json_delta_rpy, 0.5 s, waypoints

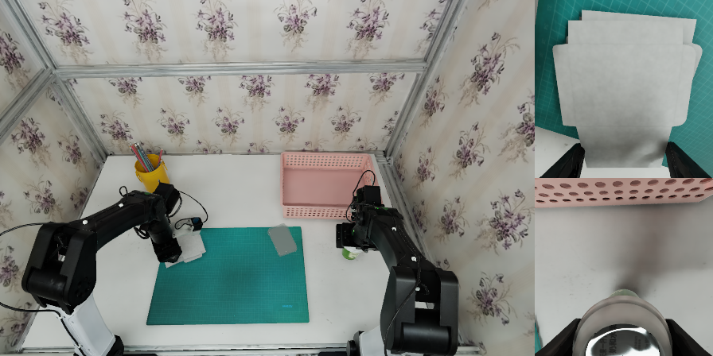R 308 -333 78, 28 -3 -96, -10 -100 0, 71. L 312 220 38, -1 0 -100, -89 -45 0, 68. Camera -115 -77 881, 64 0 -76, -1 -100 0

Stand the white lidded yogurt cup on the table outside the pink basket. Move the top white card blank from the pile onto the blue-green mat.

{"right": {"position": {"x": 17.8, "y": -3.2, "z": -6.2}, "rotation": {"roll": -0.2, "pitch": -4.8, "yaw": -0.1}, "grip": 0.77}, "left": {"position": {"x": -0.4, "y": 0.2, "z": -0.4}, "rotation": {"roll": -0.1, "pitch": 0.1, "yaw": 0.8}, "grip": 0.74}}
